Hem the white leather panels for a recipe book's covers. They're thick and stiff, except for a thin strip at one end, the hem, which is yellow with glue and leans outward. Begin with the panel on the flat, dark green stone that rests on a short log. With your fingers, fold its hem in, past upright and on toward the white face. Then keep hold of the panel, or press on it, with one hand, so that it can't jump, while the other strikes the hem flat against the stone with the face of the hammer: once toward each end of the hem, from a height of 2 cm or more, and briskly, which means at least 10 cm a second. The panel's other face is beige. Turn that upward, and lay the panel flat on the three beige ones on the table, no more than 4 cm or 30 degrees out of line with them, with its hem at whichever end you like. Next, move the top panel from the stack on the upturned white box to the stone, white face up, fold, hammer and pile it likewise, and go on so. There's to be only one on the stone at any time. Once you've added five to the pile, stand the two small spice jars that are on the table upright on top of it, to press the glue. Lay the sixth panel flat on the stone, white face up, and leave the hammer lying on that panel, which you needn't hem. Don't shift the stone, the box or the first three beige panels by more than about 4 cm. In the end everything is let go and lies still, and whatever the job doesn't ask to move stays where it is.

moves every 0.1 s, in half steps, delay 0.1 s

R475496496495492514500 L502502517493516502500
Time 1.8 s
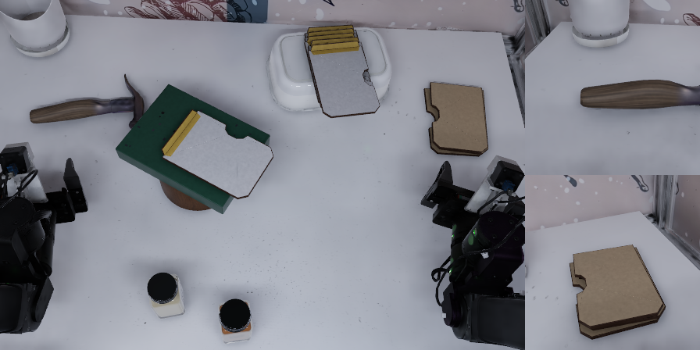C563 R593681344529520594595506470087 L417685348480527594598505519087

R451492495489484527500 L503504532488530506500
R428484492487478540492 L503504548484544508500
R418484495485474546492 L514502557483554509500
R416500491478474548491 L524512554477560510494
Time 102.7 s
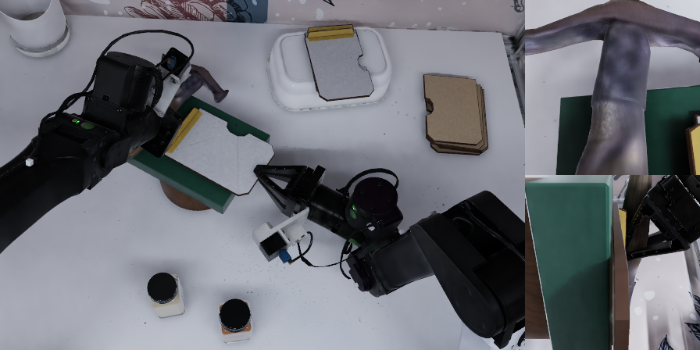C563 R505678343414501552499400500005 L467675369521571568584523450031

R496510495 L501494496
R496510495 L500494497
R498508496 L498492499
R498508496 L498492499
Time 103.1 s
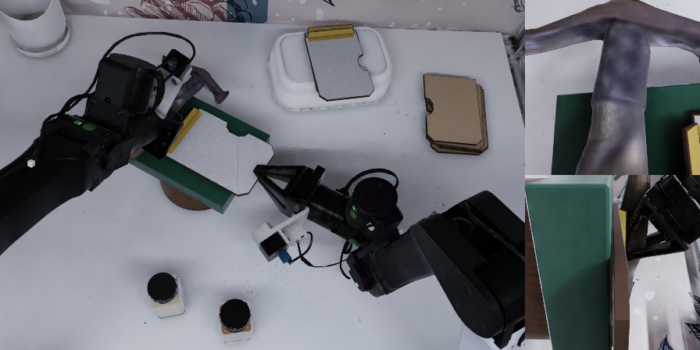C563 R505678343414501552499400500005 L468676368520571567584523451031

R498508496 L498492499
R498508496 L498492499
R498508496 L500492500
R498508496 L500494500
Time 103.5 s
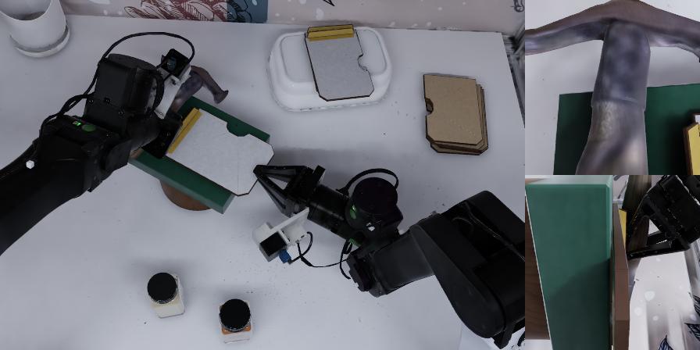C563 R505678343414501551499400500005 L468675368520571568584523451031

R498506496
R498506496
R498506496
R498506496
R498506496
R498506496
R498504496
R500506497
R500504497
R500504497
R500504497 L514500495500502500490
R500504497 L526500490500506500490
R500504497 L537500485500508500490
R500504497 L542500482498510499490
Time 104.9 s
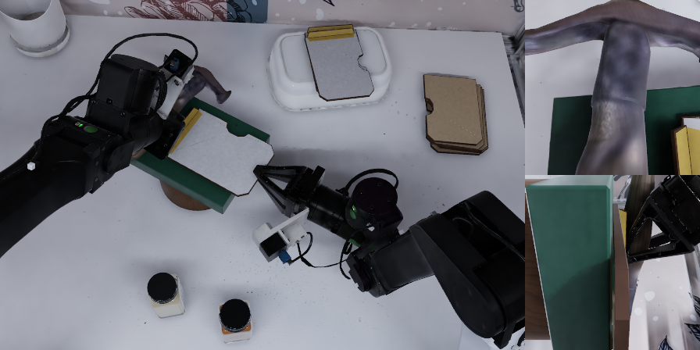C563 R505678343414501551499400500005 L469675368521570568584523450031

R500504497 L542502482498512499490
R500504497 L550504478497514498490
R500504497 L551506476497514498490
R498504499 L548506477497514498490
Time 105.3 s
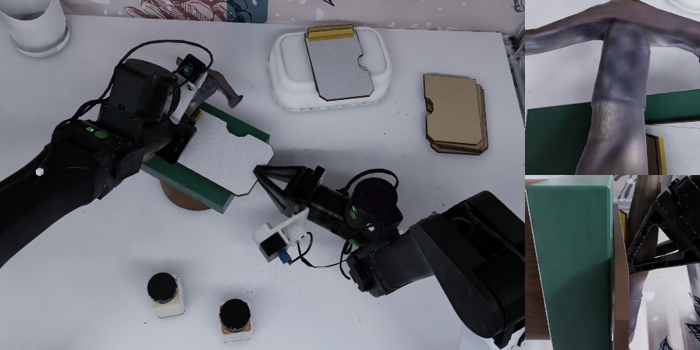C563 R505678343414501551499400500005 L474674365523570568582525448031

L536488483496510499490
R498504499 L520468490496506499490
R500504497 L507444498
R500504497 L503422502
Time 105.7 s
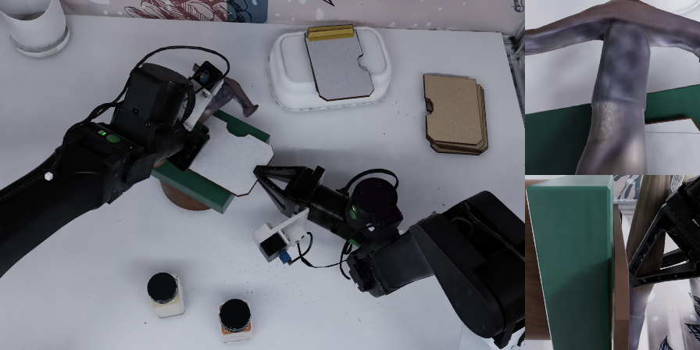C563 R505678343414501551499400500005 L479673363526571566579524443031

L492436501513508503490
L477460500527512508490
L470488500536518515490
L468502506543520520490
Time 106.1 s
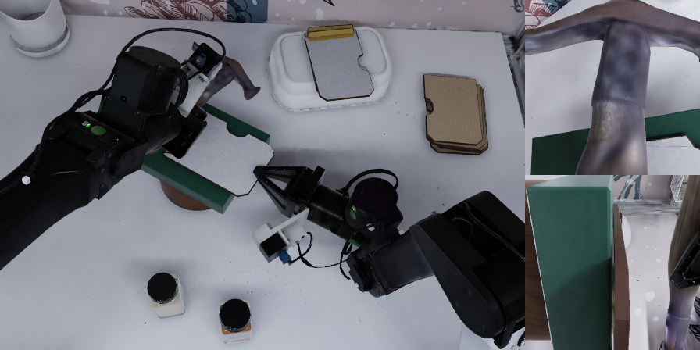C563 R505678343414501551499400500005 L479662363528566570578527443031

L468496518548520519490
L468478526555520517490
L471462528561522516490
L475452526565524515490
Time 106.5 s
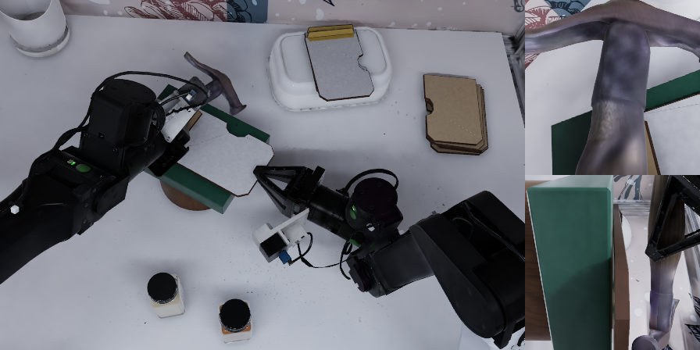C563 R505678343414501551499400500005 L473667361529557577568544442031

L479452524565526515490
L483452522565526515490
L484450518565528515490
L486448515565528515490
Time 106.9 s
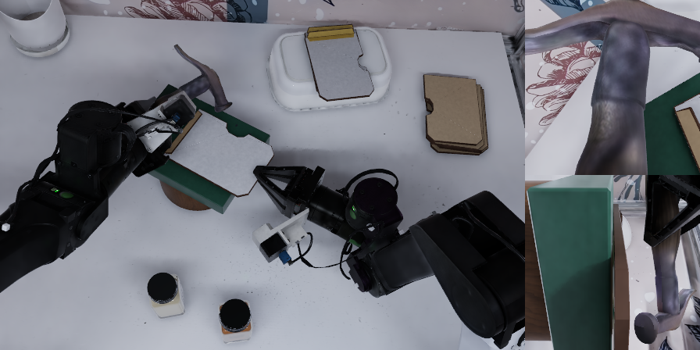C563 R505678343414501551499400500005 L467665363533537587557565450031

L486450512563528516490
L487454510563528516490
L488464506562528518490
L488474503559528518490
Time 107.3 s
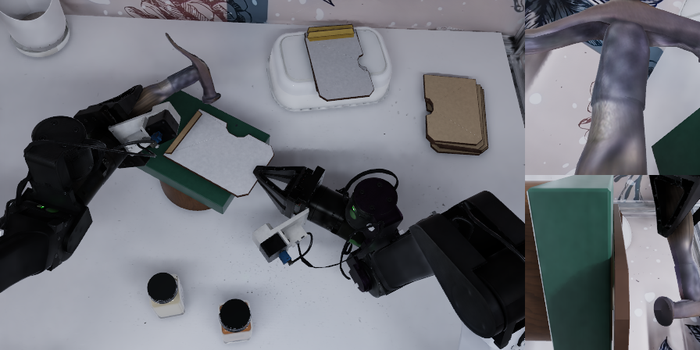C563 R505678343414501551499400500005 L462659365540515590548581465031

L496480499545524514490
L498478496540522513490
L498478493539522512490
L493490492536520513490
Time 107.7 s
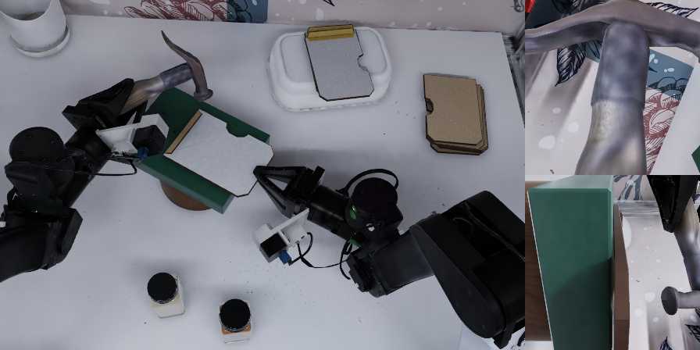C563 R505678343414501551498400500005 L460656365547501588540589478031

L489502494533518513490
L491506493532516514490
L492504491533516513490
L493504492524514511490
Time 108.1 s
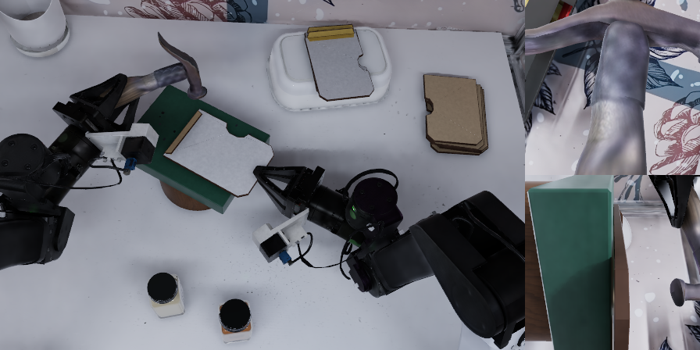C563 R505678342414501551498400500005 L458653365554487583533594493031

L496508492517510508490
L499510494508506506490
L500518500
L498526503
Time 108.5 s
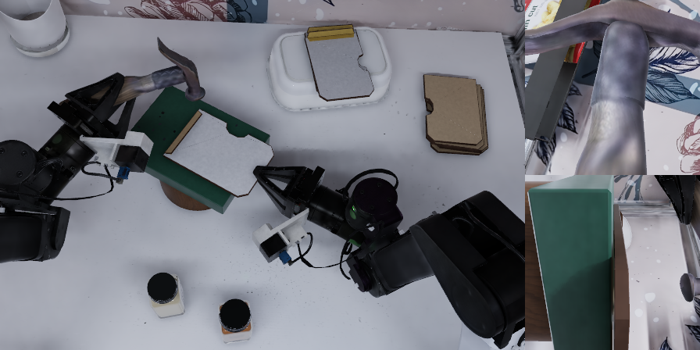C563 R505678342414501551498400500005 L458650363559480578530595502031

L495530506494500501490
L495528506493500499490
L495520504
L497508500
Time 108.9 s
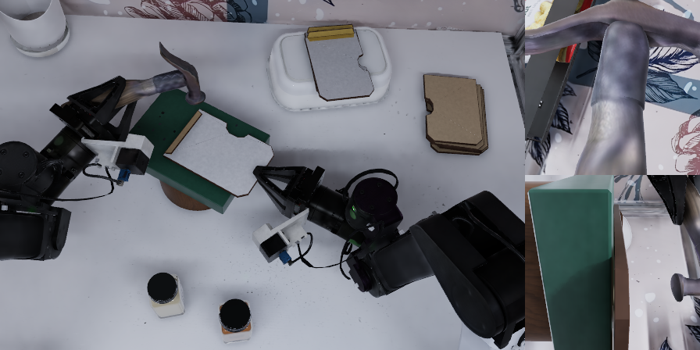C563 R505678342414501551498400500005 L458653364560481578529596500031

hold
hold
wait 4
L500512500499500504490
L503524500498500509490
